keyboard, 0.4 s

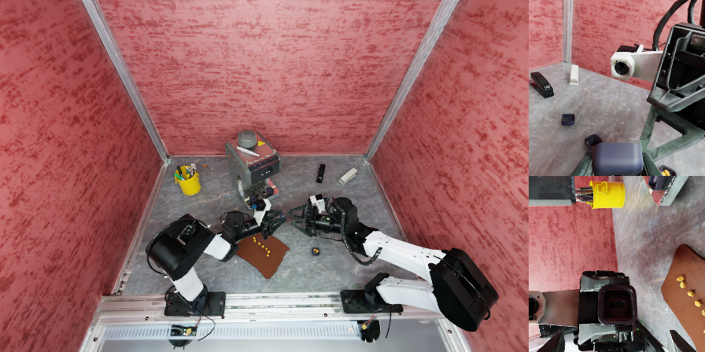R 110 688 381, -90 31 32, 30 95 -7, 65. L 66 704 394, 92 3 39, 39 -17 -91, 30. Camera 870, 1 77 64, 100 -1 0

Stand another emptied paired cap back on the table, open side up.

R> a18 f9 w7 L> r1 s1 x11
